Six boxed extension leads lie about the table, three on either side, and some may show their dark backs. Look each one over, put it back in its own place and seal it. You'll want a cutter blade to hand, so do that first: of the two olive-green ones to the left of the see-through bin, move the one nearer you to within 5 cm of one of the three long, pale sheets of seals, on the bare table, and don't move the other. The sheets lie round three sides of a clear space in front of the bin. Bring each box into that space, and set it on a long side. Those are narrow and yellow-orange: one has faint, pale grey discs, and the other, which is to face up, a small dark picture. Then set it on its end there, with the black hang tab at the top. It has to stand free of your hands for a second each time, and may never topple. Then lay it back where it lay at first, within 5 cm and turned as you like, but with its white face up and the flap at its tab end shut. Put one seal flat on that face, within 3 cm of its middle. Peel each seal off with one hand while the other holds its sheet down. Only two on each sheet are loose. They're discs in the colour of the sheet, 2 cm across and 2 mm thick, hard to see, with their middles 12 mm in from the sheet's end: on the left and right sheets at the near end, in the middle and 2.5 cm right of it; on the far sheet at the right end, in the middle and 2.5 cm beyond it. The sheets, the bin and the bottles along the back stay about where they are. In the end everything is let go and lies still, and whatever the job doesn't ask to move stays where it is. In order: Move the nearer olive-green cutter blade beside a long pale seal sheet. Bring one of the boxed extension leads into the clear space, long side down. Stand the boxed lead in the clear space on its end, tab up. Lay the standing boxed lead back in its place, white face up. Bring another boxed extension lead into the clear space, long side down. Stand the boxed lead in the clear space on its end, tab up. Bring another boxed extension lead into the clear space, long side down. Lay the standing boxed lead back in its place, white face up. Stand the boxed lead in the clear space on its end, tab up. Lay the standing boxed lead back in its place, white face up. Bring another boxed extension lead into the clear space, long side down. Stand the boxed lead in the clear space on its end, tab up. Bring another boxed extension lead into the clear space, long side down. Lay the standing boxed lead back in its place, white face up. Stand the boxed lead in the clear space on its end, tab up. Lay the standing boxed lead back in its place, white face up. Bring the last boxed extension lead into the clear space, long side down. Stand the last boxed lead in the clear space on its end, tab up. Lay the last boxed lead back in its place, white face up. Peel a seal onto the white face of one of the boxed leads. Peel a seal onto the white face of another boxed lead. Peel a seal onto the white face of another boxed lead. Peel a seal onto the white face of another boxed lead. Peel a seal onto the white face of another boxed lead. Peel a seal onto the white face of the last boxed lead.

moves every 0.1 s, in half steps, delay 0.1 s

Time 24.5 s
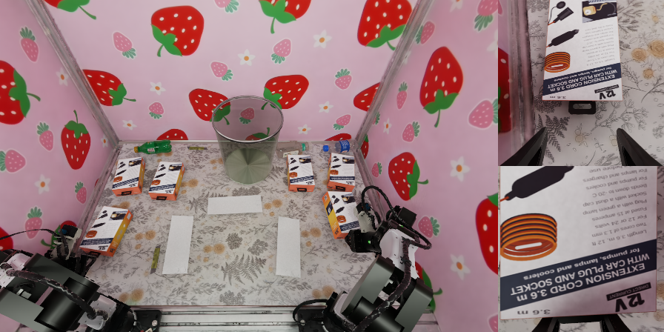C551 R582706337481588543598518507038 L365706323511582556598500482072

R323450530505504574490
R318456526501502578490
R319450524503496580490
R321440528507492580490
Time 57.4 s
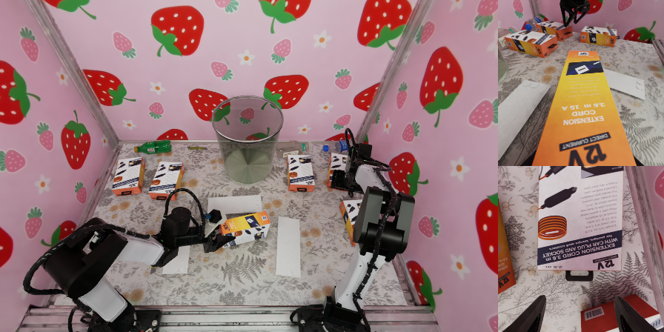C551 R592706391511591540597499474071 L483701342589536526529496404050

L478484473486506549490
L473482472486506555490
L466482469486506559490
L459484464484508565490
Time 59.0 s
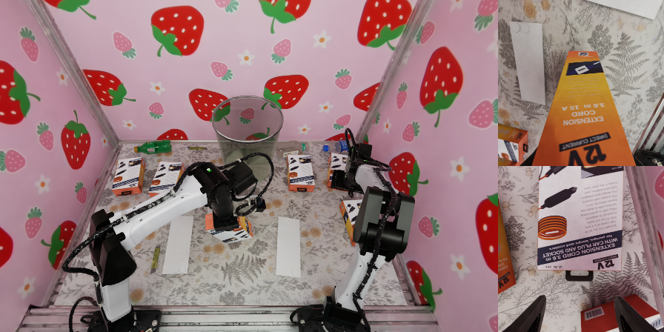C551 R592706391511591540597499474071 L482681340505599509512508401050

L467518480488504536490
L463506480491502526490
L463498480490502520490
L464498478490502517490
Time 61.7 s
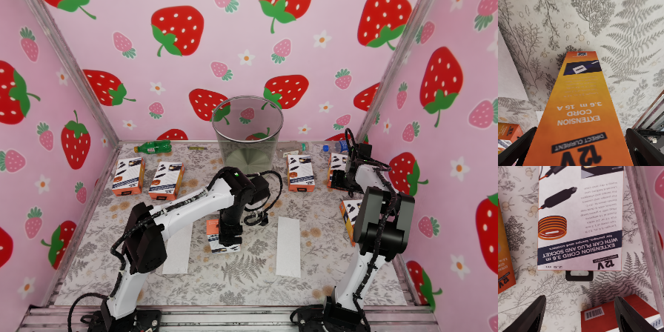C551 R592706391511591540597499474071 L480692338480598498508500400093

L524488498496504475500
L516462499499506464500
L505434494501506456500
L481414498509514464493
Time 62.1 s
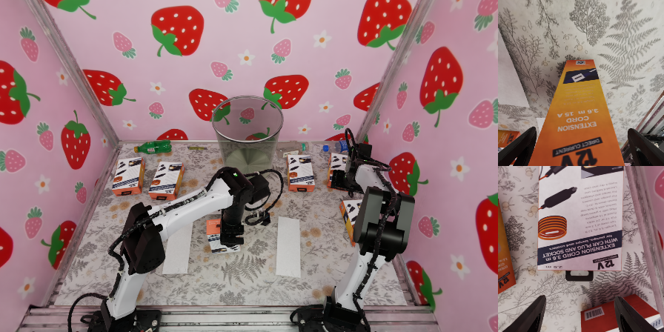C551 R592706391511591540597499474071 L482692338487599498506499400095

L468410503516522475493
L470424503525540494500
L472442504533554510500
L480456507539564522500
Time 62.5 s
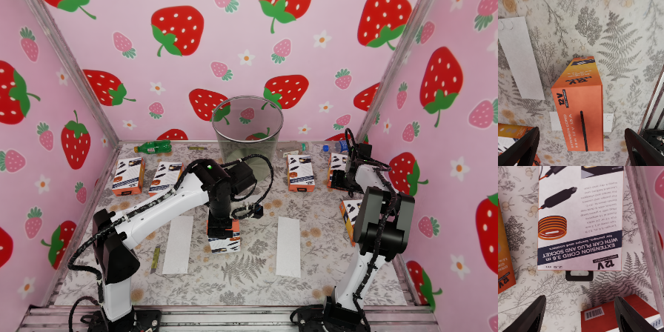C551 R592706391511591540597499474071 L478678338500600507495507400089

L487458508544570528500
L493468510542572534500
L495478516542572537500
L498482519543572540500
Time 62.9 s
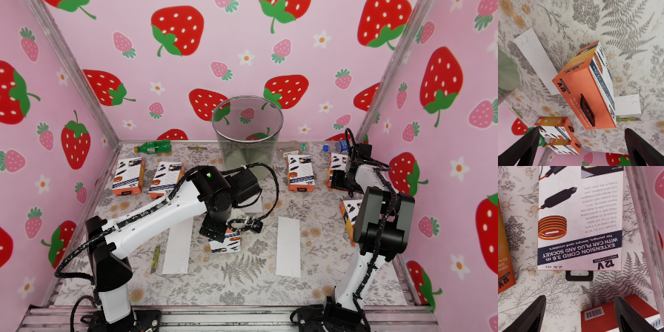C551 R592706391511591540597499474071 L477673338493596526460521411089

L500482520543572540500
L504474518544572538500
L507470518548570536500
L506474515548568539500
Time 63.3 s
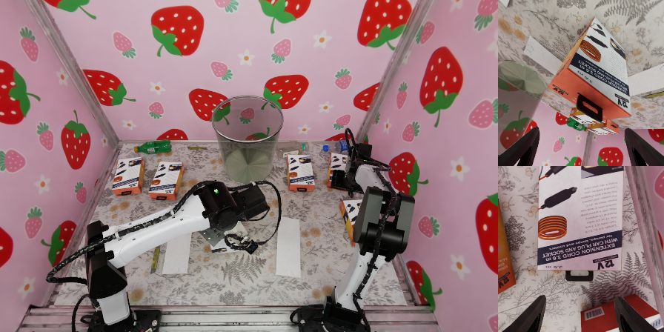C551 R592706391511591540597499474071 L478672338487588546427522436089

L508480516547568540500
L506488512544562541500
L504492508540558540500
L500492500533548532500
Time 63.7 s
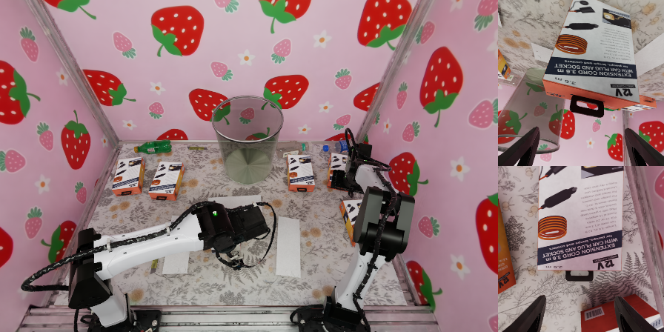C551 R592706391511591540597499474071 L478673337488576564406512469089

L498490496528540526500
L495488496521528516500
L494488498516518509500
L498488503512508504500
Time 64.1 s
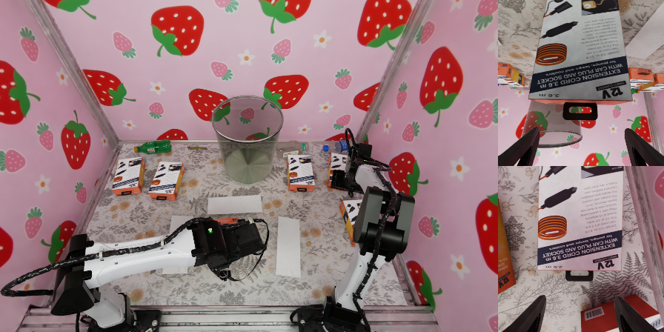C551 R592706391511591540597499474071 L477674335492568573401499489089

L498490506510504500500
L496492505508502499500
L498494503507502498500
L496494502507500498500
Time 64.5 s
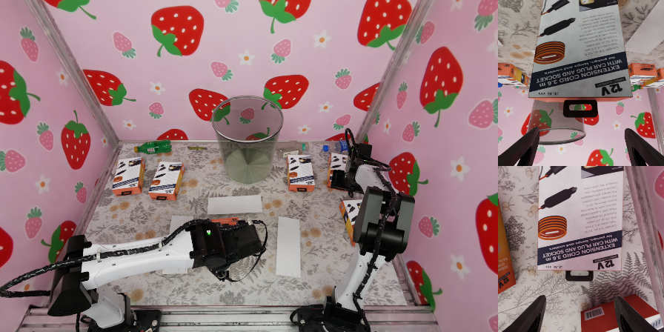C551 R592706391511591540597499474071 L477674335492566574400498492089

L496494502507500498500
L498492503
L498494503
L500496503
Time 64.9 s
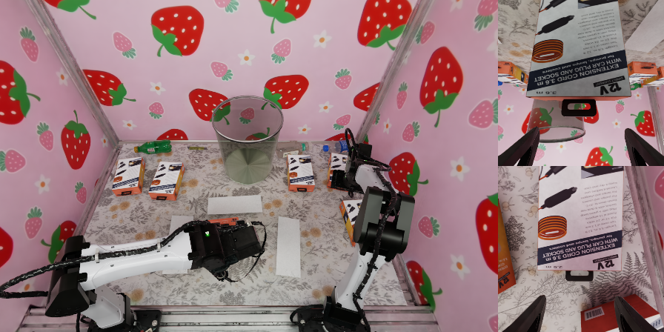C551 R592706391511591540597499474071 L477673335493565576400498492089

hold
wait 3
R501510506 L502508504
R503518510 L503512510498498499500
R504538521503500500500 L507522518498496499476
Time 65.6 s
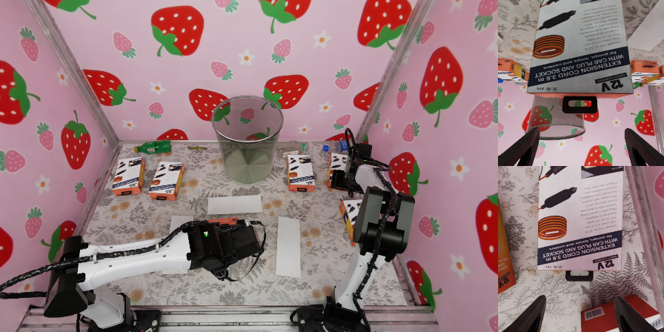C551 R592706391511591540597499474071 L477673336494564577400499492089

R506556529 L512530521500496497476
R505562526 L508538523498496499487
R503560522 L506546522
R502544514 L502542517496498505500
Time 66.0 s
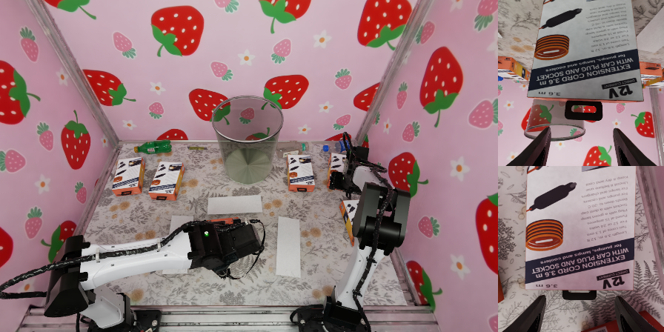C551 R593714394511591540597499474071 L478675337495563577400502491065

R501534508500500500500 L500538513496498505500
R499526502 L501530508496498505500
R497524498 L501524508496498505500
R495520496 L501520508
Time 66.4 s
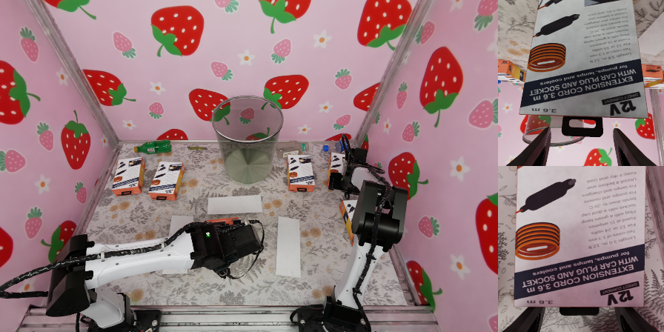C551 R593716396512590541597499474071 L478677338494563577400501491065

R495518496 L501520508
R496518495 L501520508496498505500
R498514493 L500520507496498505500
R499510494 L501516506
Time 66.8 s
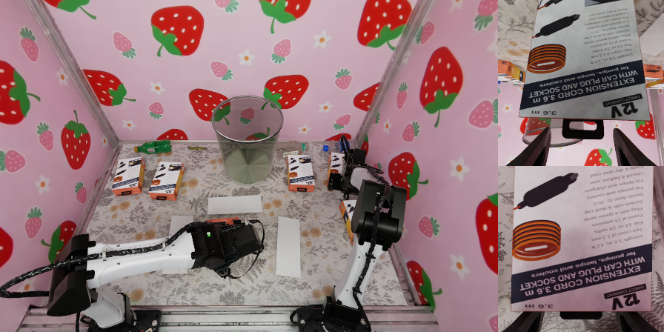C551 R593718396511590541597499475071 L478678339493563577400500491065

R498504496 L502510501
L503504500
hold
hold
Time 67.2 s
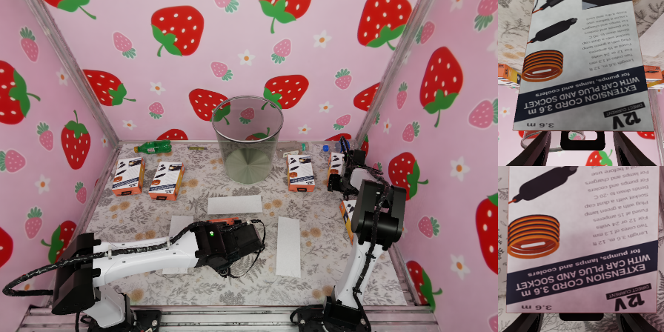C551 R593719396511591541597499475071 L478680339492564577400499491065

R500502497499500502460 L501502498498500499461
R500502497499500502460 L501502498498500499461
R500502497499500502472 L501492498498500496479
R500502497499500502488 L498480499499498494489
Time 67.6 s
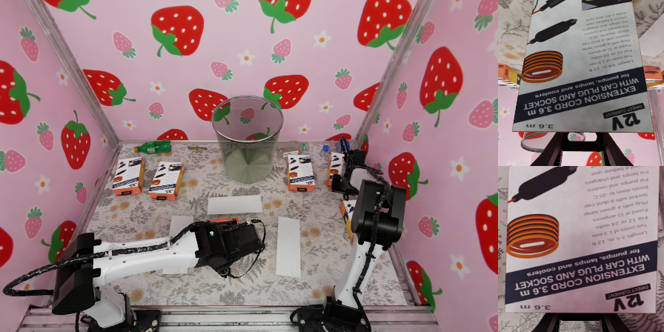C551 R593719396511591541597499475038 L478680339492564577400499491038

R500500497499500502488 L486464499498492483489
R500500497500500500488 L474448498496486475489
L445436496491474456490
L422424494488462439490
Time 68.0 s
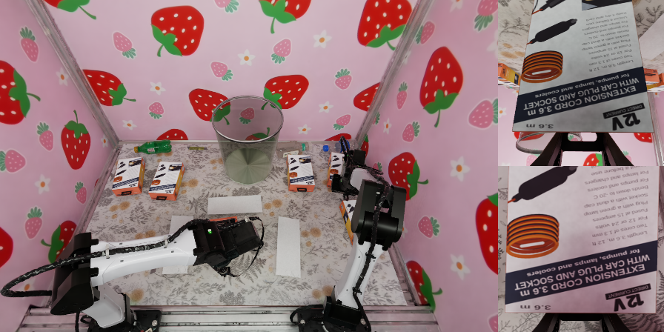C551 R593719396511591541597499475038 L476679340492566575401502487038

R500492497 L402426494487452428490
R498482496 L392446491484450425490
R481460488506498509490 L392480491480448427490
R464438481508494519490 L397498490477448428490
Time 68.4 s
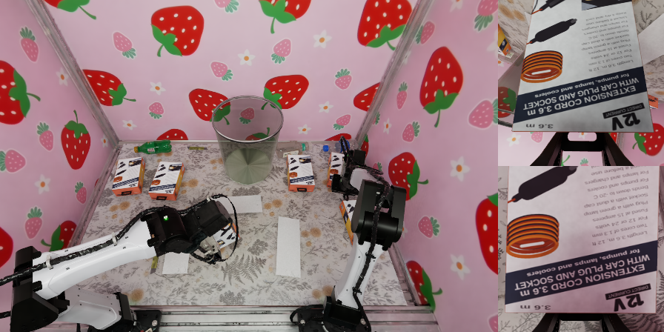C551 R593719396511591541597500475038 L460668341498572570413533464038

R426410462517488538490 L409510492477448428490
R399384454526484552490 L416516492480448427490
R377370448534482561490 L422522494482448427490
R367368448539482562490 L428524496487448428490
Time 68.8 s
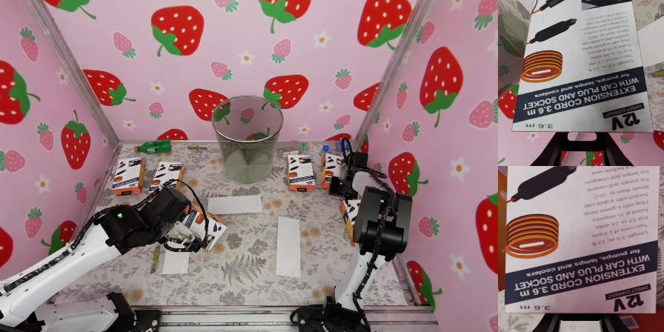C551 R582711388493590544596517480038 L440671341500580560441549435038

R355388444536478562490 L432524497492446427490
R344404445533476562490 L436524499496446429490
R336420445529474564490 L436524499497446430490
R336428445526474565490 L436522502502446431490
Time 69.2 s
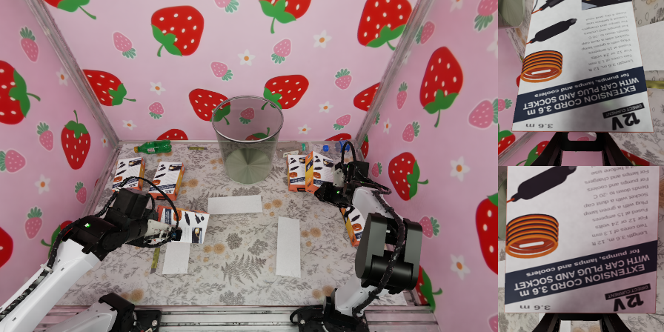C551 R561700375465579551588546490038 L422679339503584554483554418038

R340430443525472566490 L438522503505448434490
R340428443522472567490 L439522504508448436490
R343426440521468568490 L437520508512450437490
R344424435521466568490 L434518511514450438490
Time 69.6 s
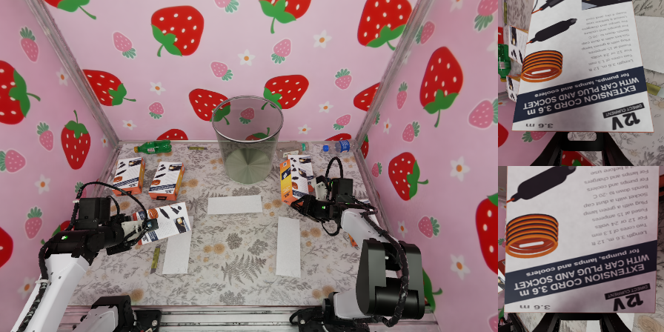C551 R536698361437562547571571501038 L405687336506585552529548417038

R348426429517462568490 L428516513518448439490
R352428421515458566490 L425516514519448442490
R361432418509454562490 L419524512520446443490
R370436413504454558490 L413526510521446446490
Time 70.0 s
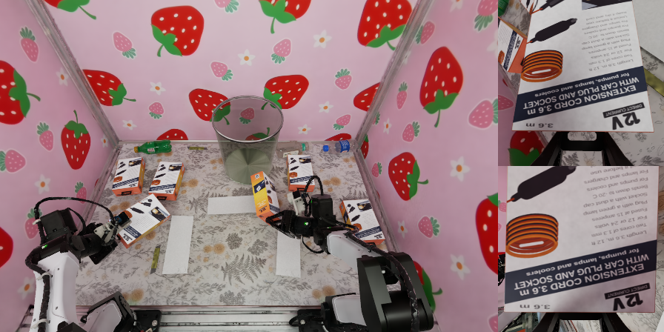C551 R513696346414541531546589509038 L389694334508583555569535437038

R385450416496454549490 L412532504518446449490
R396466415489456542490 L413534500516446452490
R417476428487464530490 L428532496514454458490
R434482435489468524490 L442530494512462464490
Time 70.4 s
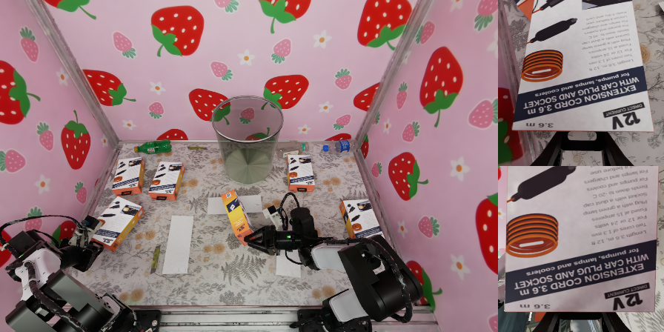C551 R495698329404526506526596503038 L372704330509581557593513466038

R456480459497478518490 L464514501514476475490
R471480476502484514490 L478502506515484484490
R484474491509492512490 L491486516516494492490
R490474497510494510490 L498482519514498495490
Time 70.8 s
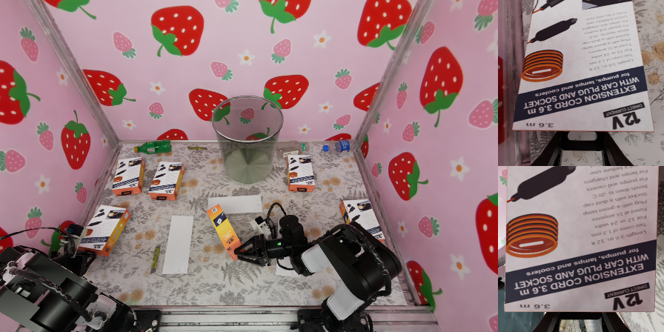C551 R488700322403522494522597496038 L366710326510581558598501482038

R493474500511496508490 L503480520514500495490
R493476500511496508490 L504480518512502497490
R494476501513496510490 L503480520514502498490
R494476501513496510490 L504480518514502498490
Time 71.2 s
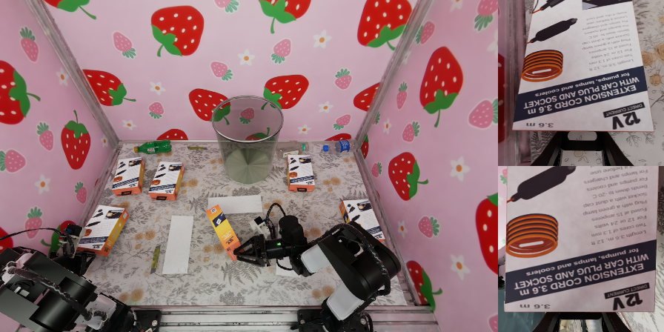C551 R488699321402521493521598495038 L365710326510581558599500483038

R494478501511496508490 L502482517512502497490
R497486500508496506490 L502484514508502499490
R497490500505498504490 L500488510
R499494502 L498492506
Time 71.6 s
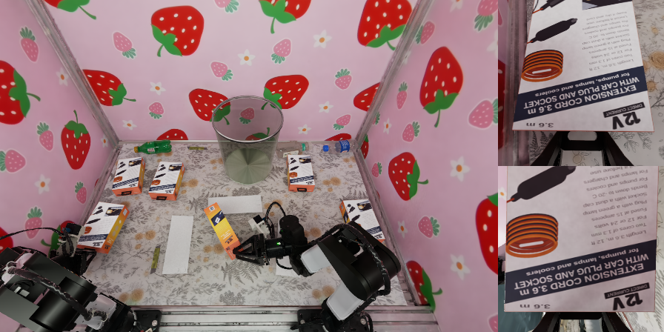C551 R487697321402518492518598500038 L366709328511578562598499483038

R498496503 L498494503
L497496500
hold
hold
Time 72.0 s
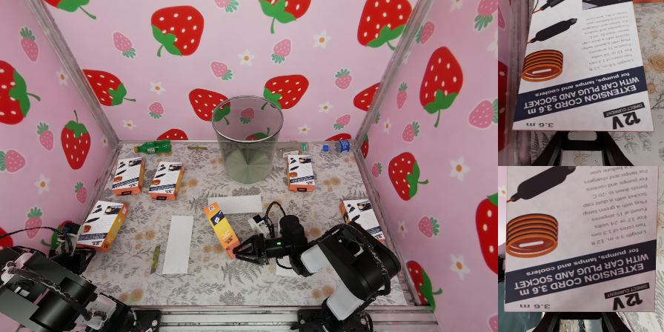C551 R487697321402518492518598501038 L366708328511577563598500483038

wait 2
R499506504 L498508499496500502490
R498512506502500501490 L497516498493498502490
R498526506506500502490 L494534498486498505490
R498538506508500503490 L491552496480496507490
R499538504509500504490 L492564491475496506490
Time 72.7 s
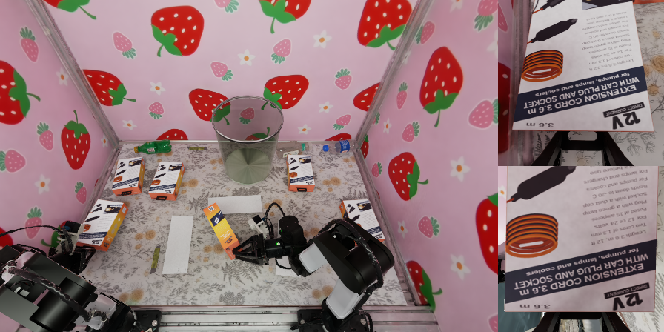C551 R487699322402518492518598501038 L365708330510577563598502482038

R499534504511500506490 L494570485473494502490
R502530501509500504490 L502566481474494501525
R503530500508500503490 L506560482477496498525
R504530495502500501521 L512548481480496497517
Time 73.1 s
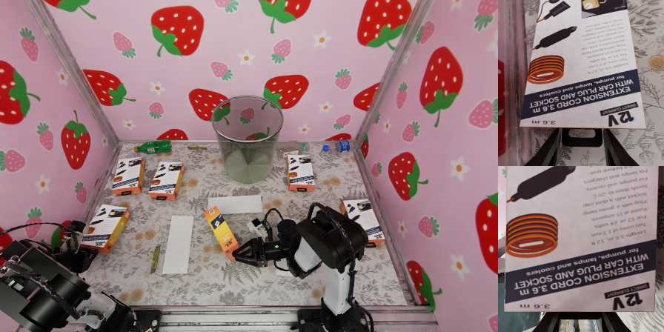C551 R486706322402517492517599501038 L364713330508582557598503482053

R505532494498500499521 L511544478481496496500
R505524494497502498516 L519536474482498494500
R505516494 L526534469483500490500
R509510492497500498500 L530522460481500488500
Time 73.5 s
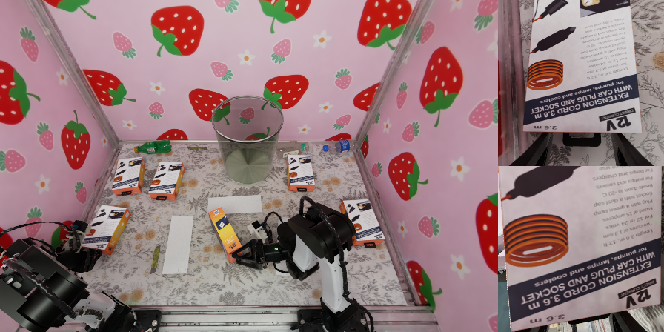C551 R486709322402517492517599502057 L364715331508583555598503482062

R512512487495498496500 L535510454481502486500
R526524475486498489500 L527492450481498488500
R542534464476498485500 L512472451483494492500
R555534454466498475500 L490450473488480499511
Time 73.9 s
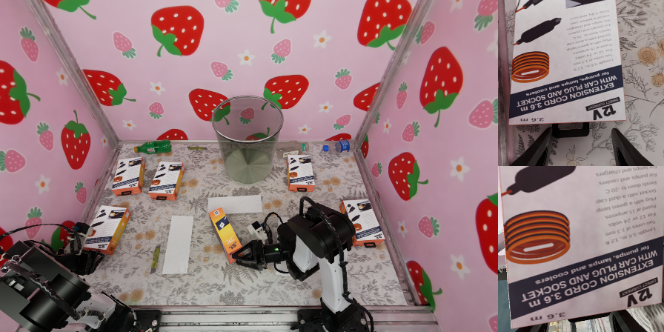C551 R487710321402517490517598502057 L367713327513584552598497482062

R562532451461502468500 L476440492491468506511
R548494476486508472538 L475444544497462508506
R536470499511514476538 L477450588501462508500
R528484516528524469520 L494476625500466503500
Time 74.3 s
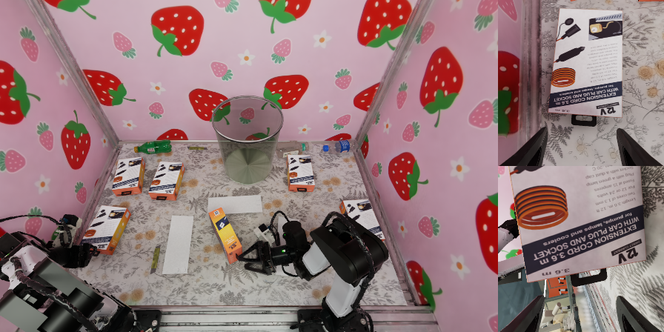C551 R493706318403524491524597499084 L365702331503583555600502491072

R526510529537536460500 L496496642498462499500
R524538528542542451500 L498508653500460497500
R524546521547544448500 L493506660503456502500
R525538516556546449500 L494506658508458506500
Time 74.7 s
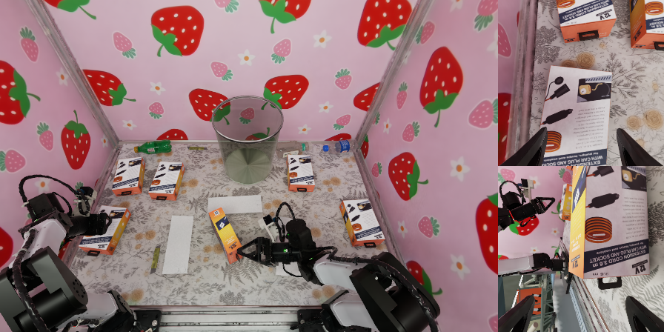C551 R493698322406533511535591521094 L371700355503583556600498497072

R524528521562546451500 L496510655510462507500
R524520528566548452500 L495528626505468506500
R526518535565550454500 L496542602501472506500
R531524538564552451500 L489538564498476506500
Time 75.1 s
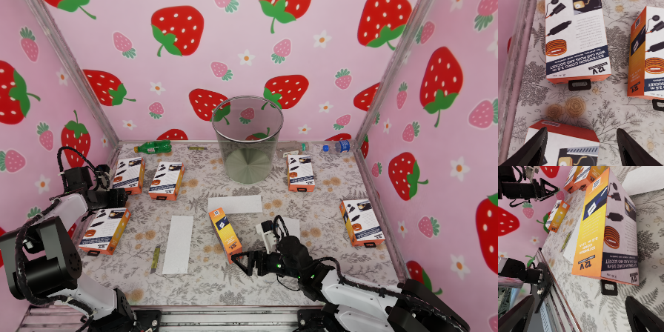C551 R491697320415539535552574543094 L377702378499582557600496506072

R536526539563552450500 L483532542498482509500
R534524538564552448500 L478518523500486510500
R531516536566550449500 L474510515500488510500
R522508527563544452500 L474510511500490510500
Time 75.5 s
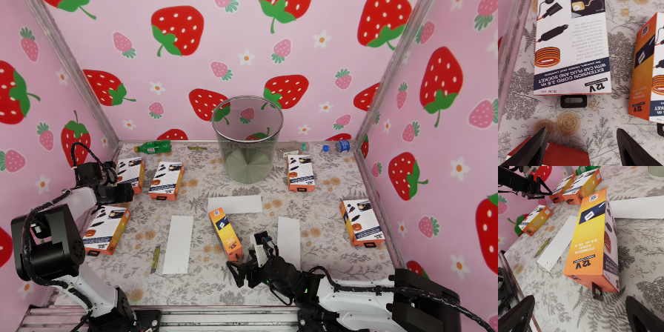C551 R490701319431543558572544553094 L378706383498583556599495510072

R513494522561540458500 L476510509500490510500
R505486516552532467500 L478514506499490512500
R504490511543526472500 L478514506499492512500
R510496513530522480500 L482512504498494509500
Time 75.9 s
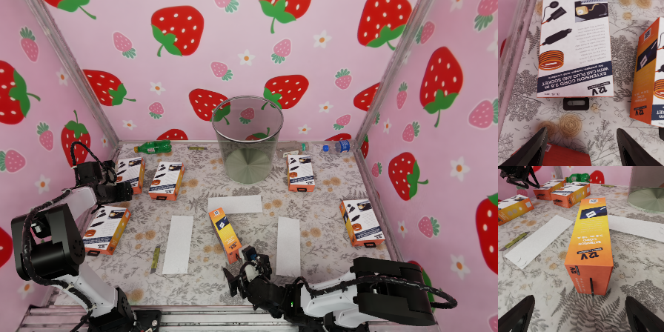C551 R488704318445540574583513555094 L377706384496582557599496512072

R513500512521518486500 L488508503498496506500
R516498515514514491500 L492504501
R516498512509512494500 L496500502
R516498512508512496500
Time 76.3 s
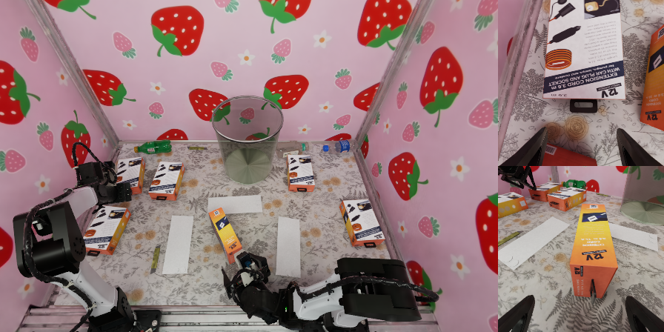C551 R488704317449536578585503553094 L375707384492583556599500515072

R514500511506510495500
R514500511505510496500
R514502511505510496500
R513502510505508496500
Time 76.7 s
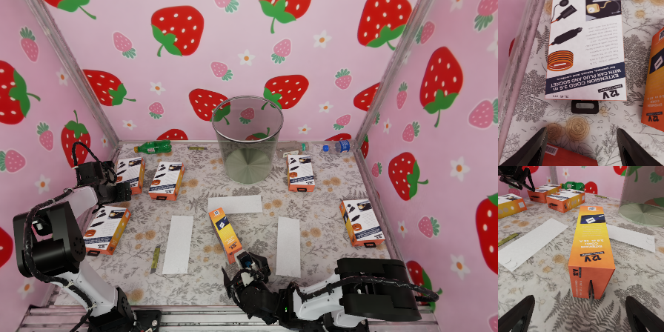C551 R488703318451535579585502552094 L375707385491582556599500515072

R510502507502506497500
R506500505
hold
hold
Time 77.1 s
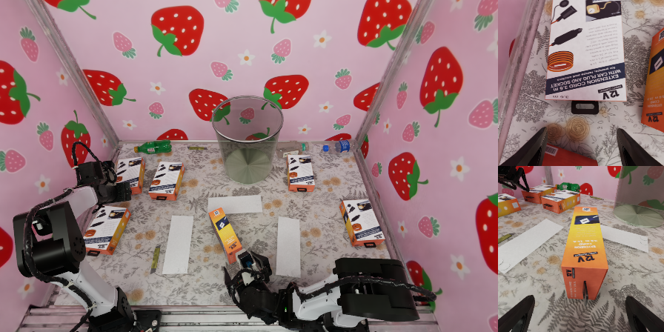C551 R489703319453534581587500550094 L375707385491582556599500515072

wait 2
R494500511503502502500
R486496519507502508500
R471490536515502516500
R460478553524502525500
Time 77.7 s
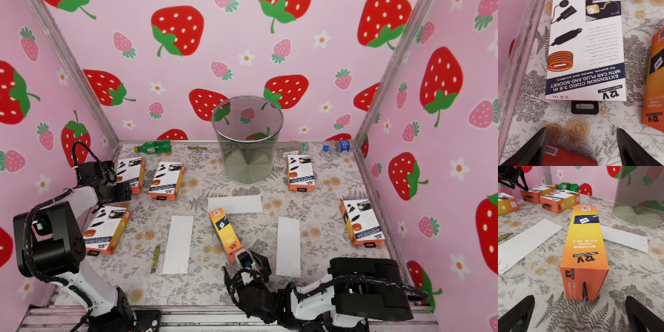C551 R489705320454533582587499549094 L375707385491582556599500515072

R456486555520500523500
R454492551518498519500
R457488540512494517500
R466492535509494512500
